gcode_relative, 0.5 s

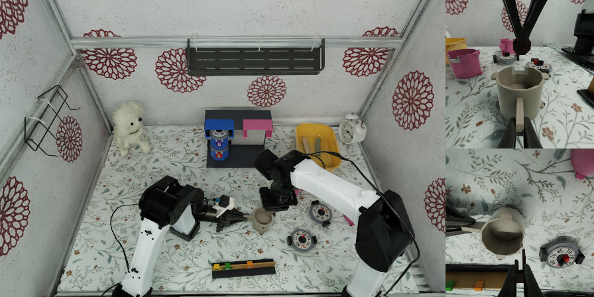R 269 -108 119, 2 1 -100, 8 -100 -1, 10. L 280 -15 36, -10 -99 -7, -99 10 1, 7. Camera -124 62 897, 64 -1 -77, -2 -100 0

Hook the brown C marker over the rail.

T1 G91 G1 X-61.8 Y26.0 Z10.9 A-0.6 B-0.5 C42.8 S0.0
T2 G91 G1 X0.0 Y0.0 Z0.0 A0.0 B0.0 C0.0 S0.0
